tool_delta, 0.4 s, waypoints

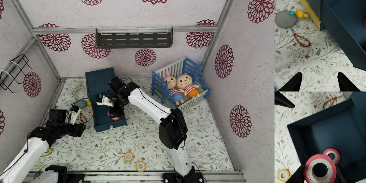R -147 704 444, -49 87 3, 12 3 99, 52. L -335 754 387, 18 81 56, 96 -1 -29, 64. Camera 884, -1 76 64, 100 1 0

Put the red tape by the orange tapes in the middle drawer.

R533535518487499519489 L502487498511507488499
